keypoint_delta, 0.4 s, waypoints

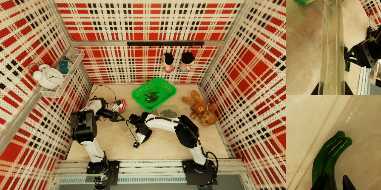R 13 848 304, 2 100 -7, -87 5 48, 28. L -143 761 403, 85 53 -7, 37 -68 -63, 26. Camera 880, 0 77 64, 100 -1 0

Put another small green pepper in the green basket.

R500519503505499504517502496 L500500500498503503502497498
